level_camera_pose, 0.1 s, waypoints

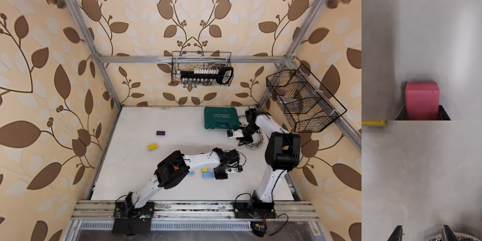R 361 817 494, -20 98 0, 1 0 100, 40. L 222 873 307, 21 98 1, -1 2 -100, 29. Camera 889, -1 77 63, 100 1 0
R590704373480598500501500600040 L556718327521598501499502400029

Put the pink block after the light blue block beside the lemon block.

R590704373479598500501501600041 L554718326520598500499500400000
